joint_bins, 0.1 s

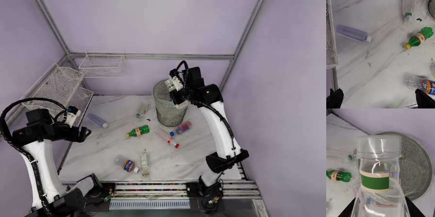R joints 23 96 129 -72 -1 -12, 371 -132 401, 68 32 -66, 53 -84 14, 57. L joints 28 62 85 -84 24 36, 215 344 294, 57 -14 -81, -24 -97 0, 92. Camera -122 -56 880, 63 -2 -77, -1 -100 2

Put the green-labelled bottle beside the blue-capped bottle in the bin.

122 143 140 127 126 139 140 128 128 128 128 128 128 255
